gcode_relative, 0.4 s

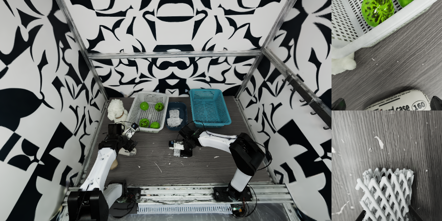R 234 -41 27, 1 31 -95, 99 -12 -3, 43. L 288 287 129, 59 -14 -80, -57 -77 -29, 92. Camera -127 63 907, 63 0 -78, -1 -100 0

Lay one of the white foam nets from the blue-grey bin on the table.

T1 G91 G1 X0.2 Y0.4 Z0.7 A0.2 B0.0 C0.0 S42.5
T2 G91 G1 X-15.9 Y-20.1 Z1.2 A5.6 B8.3 C-12.7 S91.8
